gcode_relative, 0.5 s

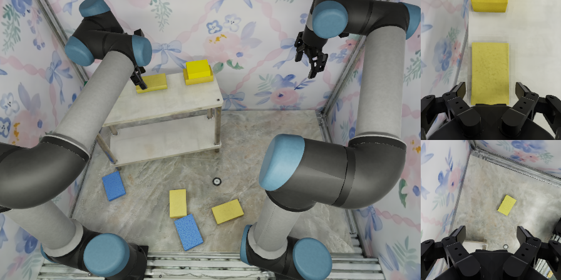R 560 -318 451, 1 0 -100, -95 -32 0, 85. L 573 253 387, 5 -26 -96, -97 -24 1, 85. Camera -147 -28 1034, 57 3 -82, 3 -100 -2

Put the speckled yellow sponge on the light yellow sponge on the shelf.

T1 G91 G1 X0.0 Y0.0 Z0.0 A0.0 B0.0 C0.0 S85.0
T2 G91 G1 X1.1 Y-2.2 Z8.7 A0.0 B0.0 C0.0 S84.8
